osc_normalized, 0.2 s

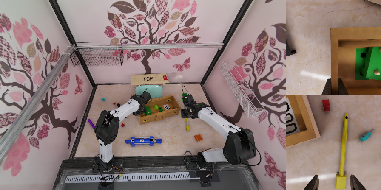R 305 -259 117, 38 -14 -91, -5 -99 13, 46. L 351 103 99, 33 9 -94, 26 -97 0, 8. Camera -128 71 888, 64 -1 -77, -2 -100 -1

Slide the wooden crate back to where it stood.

[0.108, 0.037, 0.054, 0.027, -0.009, 0.067, -0.01, 0.000, 0.000, 0.000, 0.000, 0.000, 0.000, 1.00]
